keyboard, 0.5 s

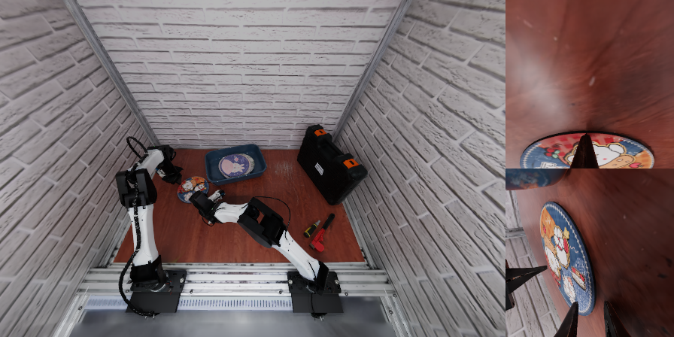R -269 783 405, -50 63 60, 40 78 -49, 26. L -417 783 518, 11 99 -5, 35 1 94, 0. Camera 804, 1 78 63, 100 -1 0

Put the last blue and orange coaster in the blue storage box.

R> f1 L> f19 s5
